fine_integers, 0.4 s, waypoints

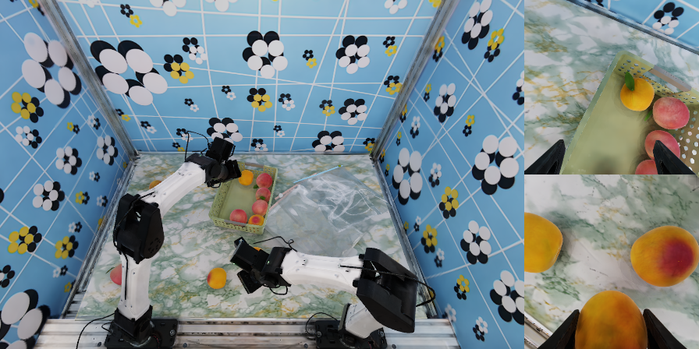R 153 -15 66, 24 27 -93, 60 -80 -8, 57. L 500 93 147, 56 -7 -82, 22 -95 24, 82. Camera -118 -50 904, 63 1 -77, 1 -100 0
15313,-1534,6612,-27765,-9051,-4665,5657,49984,9331,14677,28221,4275,8504,8168

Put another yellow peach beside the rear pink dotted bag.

15764,-1532,4106,-27713,-8697,-5268,8200,54533,4382,10960,27752,4912,8911,8176
